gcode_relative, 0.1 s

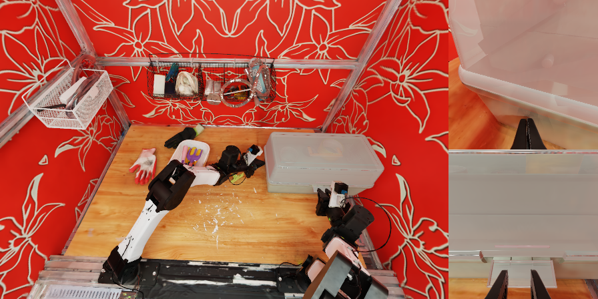R 279 -400 114, 97 1 -26, 1 -100 0, 22. L 439 -184 74, 33 -91 -24, -94 -34 2, 0. Camera -98 -34 794, 65 3 -76, 4 -100 -1

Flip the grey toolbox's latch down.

T1 G91 G1 X1.0 Y-0.4 Z0.4 A0.0 B-0.8 C0.0 S21.7
